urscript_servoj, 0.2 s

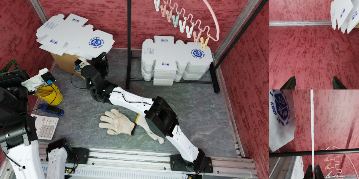R joints 61 135 117 18 66 -86, 423 148 288, 100 -9 1, -2 -4 100, 1. L joints 28 33 53 -20 6 90, 229 403 411, 93 37 1, 0 1 -100, 54. Camera -88 -23 853, 50 2 -86, 6 -100 1
servoj([1.0584, 2.3509, 2.0348, 0.3210, 1.1552, -1.5096]) # right
rq_move(251) # right
servoj([0.4931, 0.5780, 0.9323, -0.3452, 0.1014, 1.5732]) # left
rq_move(116) # left

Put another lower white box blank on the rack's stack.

servoj([1.0692, 2.1522, 1.7448, 0.4426, 1.0970, -1.5131]) # right
rq_move(255) # right
rq_move(115) # left
